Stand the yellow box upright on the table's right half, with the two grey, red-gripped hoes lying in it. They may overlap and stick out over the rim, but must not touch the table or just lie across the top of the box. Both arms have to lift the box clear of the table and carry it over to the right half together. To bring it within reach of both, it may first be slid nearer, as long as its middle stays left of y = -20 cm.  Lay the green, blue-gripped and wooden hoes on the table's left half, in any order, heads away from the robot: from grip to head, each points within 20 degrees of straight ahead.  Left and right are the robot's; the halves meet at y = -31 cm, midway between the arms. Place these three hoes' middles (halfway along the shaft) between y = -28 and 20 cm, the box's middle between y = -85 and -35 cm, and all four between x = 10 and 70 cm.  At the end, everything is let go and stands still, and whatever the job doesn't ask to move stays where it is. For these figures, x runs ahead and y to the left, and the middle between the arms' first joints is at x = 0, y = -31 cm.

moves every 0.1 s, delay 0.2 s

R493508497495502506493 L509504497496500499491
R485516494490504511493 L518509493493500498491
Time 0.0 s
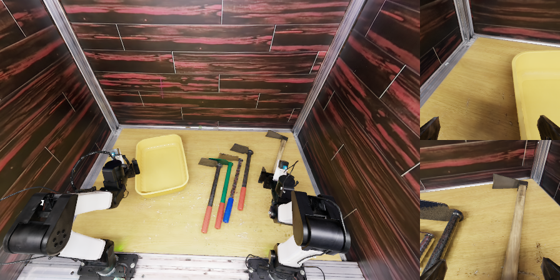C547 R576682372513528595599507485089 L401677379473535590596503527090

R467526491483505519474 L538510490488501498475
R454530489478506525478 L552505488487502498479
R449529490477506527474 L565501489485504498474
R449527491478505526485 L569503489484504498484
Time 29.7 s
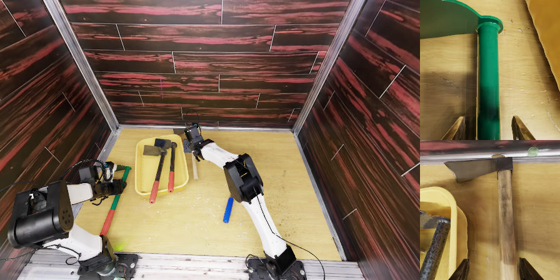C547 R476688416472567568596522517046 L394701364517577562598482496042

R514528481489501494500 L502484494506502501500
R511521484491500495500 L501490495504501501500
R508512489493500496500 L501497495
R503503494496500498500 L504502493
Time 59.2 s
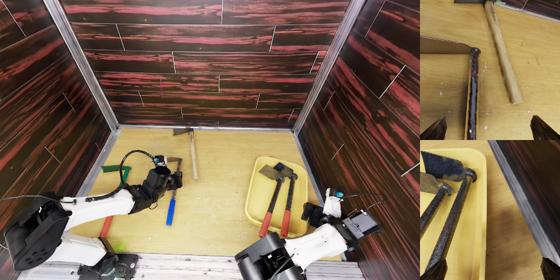C547 R606675323521567571594506467089 L460677361523556580596471493082

L495502485494499505500
L494505489495499505500
L494504492496498504500
L495502493497499503500
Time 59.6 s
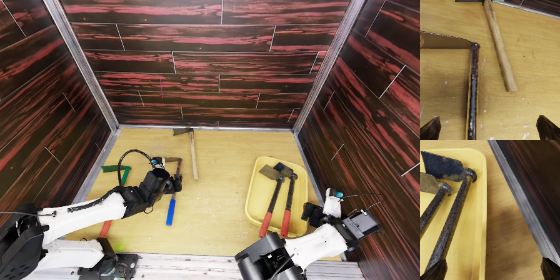C547 R606675323521567571594506467089 L460673356522558578596473493088

L495501493497499502500
L496501493497499502500
L496501494497499502500
L497501496498499502500
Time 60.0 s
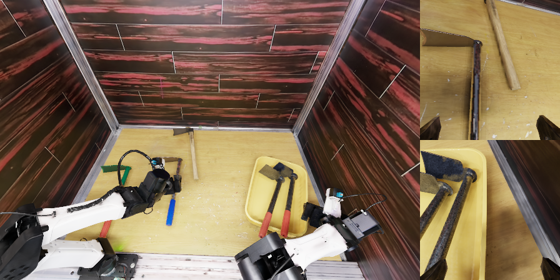C547 R606675323521567571594506467089 L459674355521559578596475493088

L497502498
L498501499
hold
hold
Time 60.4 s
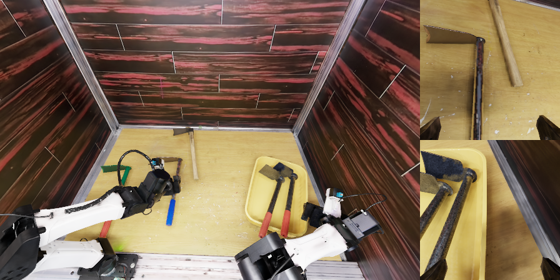C547 R606675323521567571594506467089 L458674354519561577597476495088

hold
hold
hold
hold
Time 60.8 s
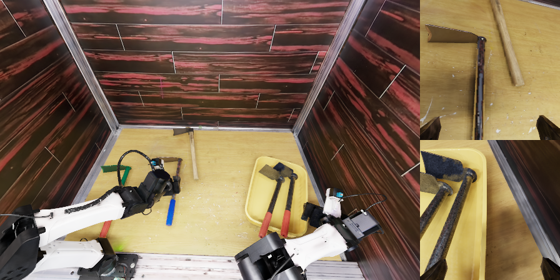C547 R606675323521567571594506467089 L458674354519562577597477495088

hold
hold
hold
hold
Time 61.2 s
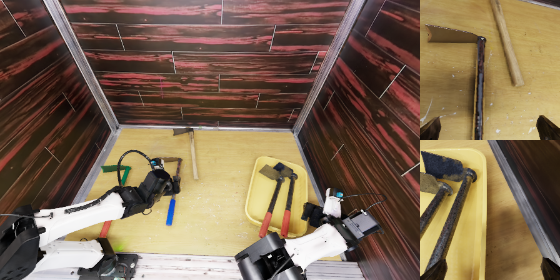C547 R606675323521567571594506467089 L458674354519562577597477495088

hold
hold
hold
hold
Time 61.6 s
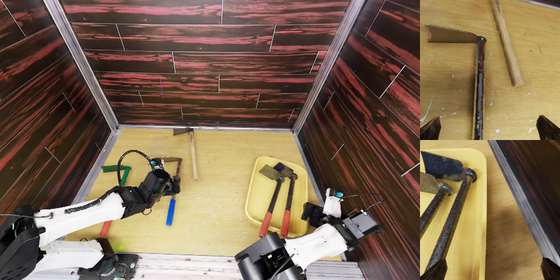C547 R606675323521567571594506467089 L458674354519562577597477495088

done
